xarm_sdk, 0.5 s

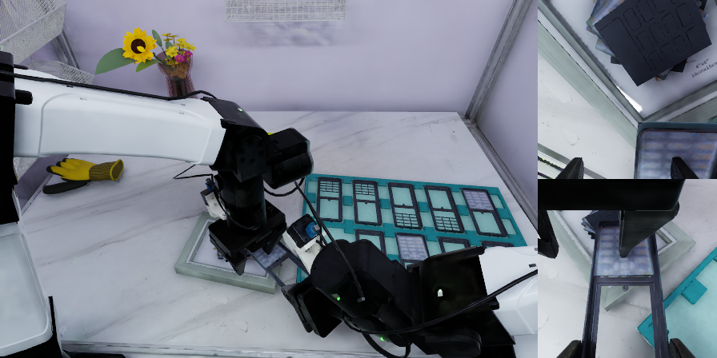R 132 -61 81, 58 52 -63, 67 -74 1, 54. L 174 22 79, -4 -3 -100, 68 -73 -1, 56. Camera -148 -32 558, 73 5 -68, 5 -100 -2
right.set_servo_cartesian([131.9, -60.7, 81.0, 179.1, -51.1, 43.0])
right.set_gripper_position(481)
left.set_servo_cartesian([174.0, 21.6, 79.0, -179.6, 3.0, 43.0])
left.set_gripper_position(505)

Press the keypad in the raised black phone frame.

right.set_servo_cartesian([131.9, -60.5, 82.1, 179.5, -51.4, 42.5])
right.set_gripper_position(360)
left.set_servo_cartesian([174.7, 20.6, 67.5, -179.3, 2.9, 43.0])
left.set_gripper_position(506)
